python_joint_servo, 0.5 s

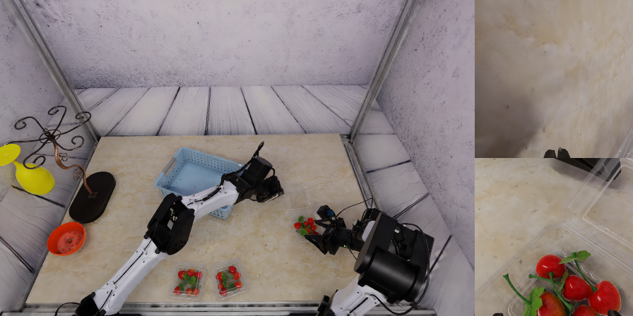R joints -33 94 35 -24 -57 -79, 276 -316 41, 52 66 -55, 78 -63 -2, 62. L joints -47 156 133 -18 17 -60, 434 -226 30, 28 -72 -63, -4 -67 74, 0. Camera -131 -67 874, 66 0 -75, 0 -100 -1
right.servo_j([-0.568, 1.643, 0.604, -0.413, -0.995, -1.384])
right.gripper.move(0.062)
left.servo_j([-0.819, 2.724, 2.318, -0.315, 0.298, -1.051])
left.gripper.move(0.000)

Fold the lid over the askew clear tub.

right.servo_j([-0.567, 1.654, 0.607, -0.409, -0.966, -1.390])
right.gripper.move(0.063)
left.servo_j([-0.846, 2.712, 2.556, -0.595, 0.303, -1.187])
